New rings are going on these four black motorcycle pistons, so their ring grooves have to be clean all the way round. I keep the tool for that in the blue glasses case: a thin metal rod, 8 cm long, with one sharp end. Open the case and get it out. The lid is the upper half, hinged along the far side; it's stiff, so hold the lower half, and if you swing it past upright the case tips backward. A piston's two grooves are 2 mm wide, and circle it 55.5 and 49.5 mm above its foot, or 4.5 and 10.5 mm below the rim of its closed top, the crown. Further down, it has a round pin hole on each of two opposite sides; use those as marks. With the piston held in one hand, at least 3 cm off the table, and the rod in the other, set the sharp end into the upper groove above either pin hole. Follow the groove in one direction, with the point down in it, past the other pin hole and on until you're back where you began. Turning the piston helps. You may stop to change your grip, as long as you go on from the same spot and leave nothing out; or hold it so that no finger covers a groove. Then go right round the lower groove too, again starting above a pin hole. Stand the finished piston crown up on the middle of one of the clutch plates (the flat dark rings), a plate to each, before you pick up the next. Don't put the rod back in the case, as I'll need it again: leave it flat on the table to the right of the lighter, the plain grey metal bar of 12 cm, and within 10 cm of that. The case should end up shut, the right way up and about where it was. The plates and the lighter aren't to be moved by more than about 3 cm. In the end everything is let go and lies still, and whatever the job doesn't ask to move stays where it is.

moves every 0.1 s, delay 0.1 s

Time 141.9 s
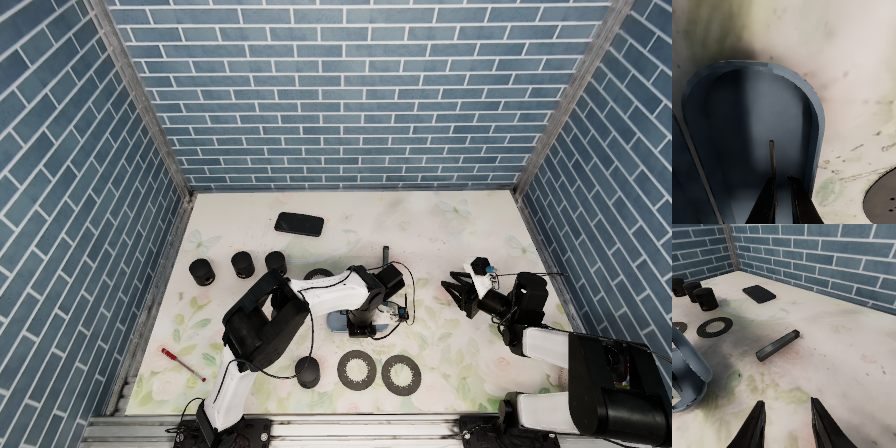C550 R568693365434527570573500569034 L512721345499599511504511401013

L487494510
L488495511503499501500
L489496511504499501500
L489497511504499501500
L489498511504499501500
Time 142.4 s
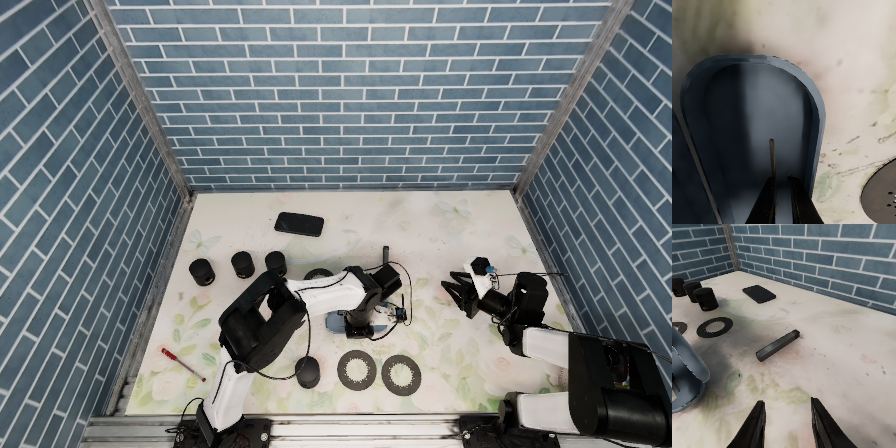C550 R568693365434527570573500569034 L512721344500599511504511401013

L489500511503499502500
L489501511503499502500
L489502511503499502500
L489502511503499502500
L489502511503499502500
L489502511503499502500
L489502511503499502500
L489501511503499502500
L489502511503499502500
L489502511503499502500
L489502511503499502500
L489501511502499502500
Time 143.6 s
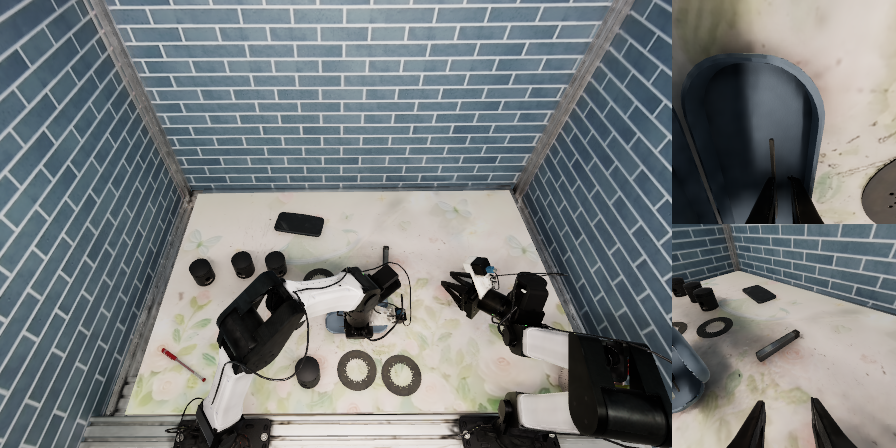C550 R568693365434527570573500569034 L512721344501599511503511401013

L489501511502499502500
L489501511502498503500
L489501511503498503500
L489501511503498503500
L494497506503498503500
L500492500503497503500
L500489501503497503500
L498486503503497502500
L500484509504498501500
L502482515505498499500
L504483517506498498500
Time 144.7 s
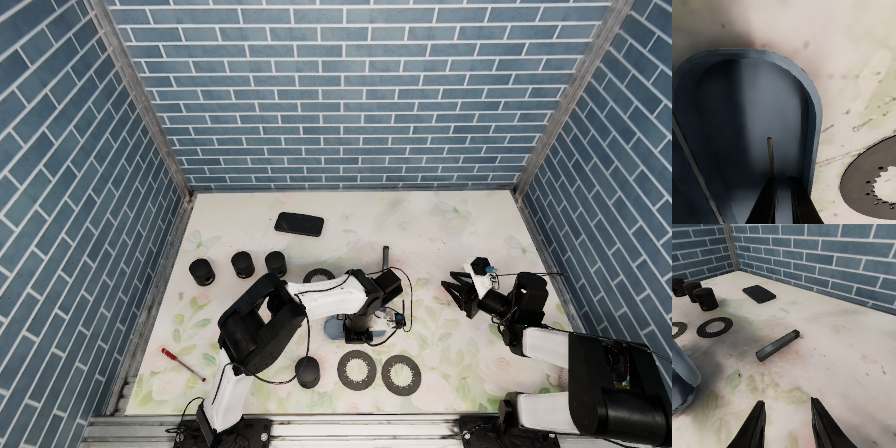C550 R568693365434527570573500569034 L510721340495600507504507400013

L508484520508498496500
L505485523509498495500
L501486524509498494500
L500487524509498494500
L499487523509499495500
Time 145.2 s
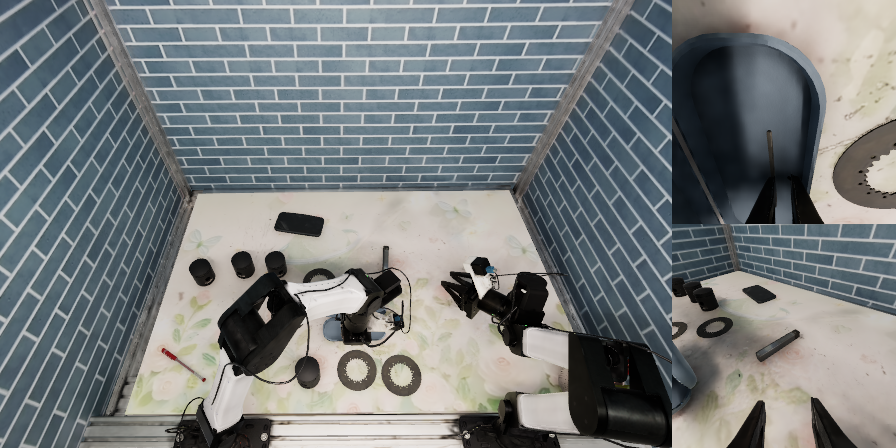C550 R568693365434527570573500569034 L508721339493600505504505400013

L498487525510499495500
L496488526510499495500
L494488526510499496500
L495490526509499497500
L496492526510499497500
